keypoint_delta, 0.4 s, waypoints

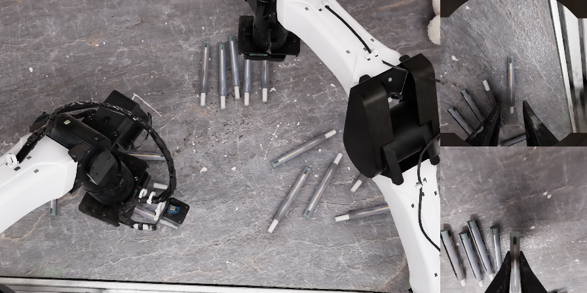R 85 804 461, 2 99 13, 100 -1 -5, 13. L -138 781 178, 17 98 -9, -40 -1 -92, 35. Camera 838, 0 94 33, 100 0 0

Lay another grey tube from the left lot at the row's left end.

R500516499512499498487500500 L527526490499501498502501506
